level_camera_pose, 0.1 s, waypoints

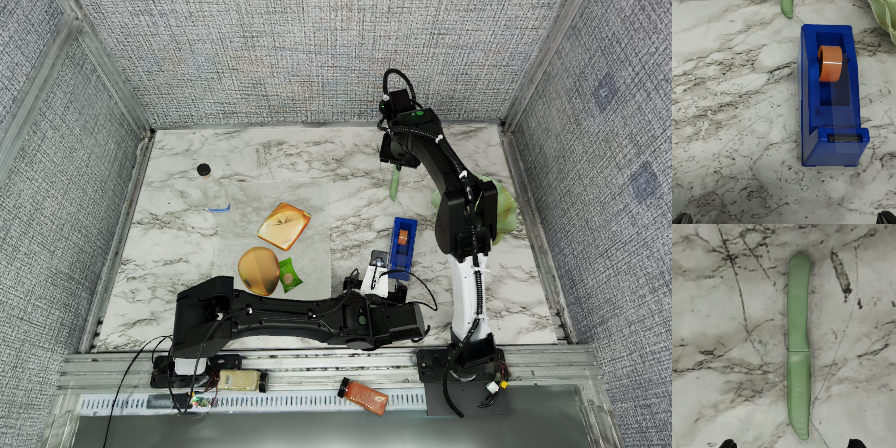R 161 840 681, 5 92 38, 98 4 -22, 48. L 84 829 328, 18 58 79, 98 -4 -19, 83. Camera 965, -1 87 50, 100 1 0
R540710420505592538598504478048 L521707332518558579598496481083

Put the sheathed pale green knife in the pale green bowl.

R542712420508593537598500479049 L520707333515556582598500481084
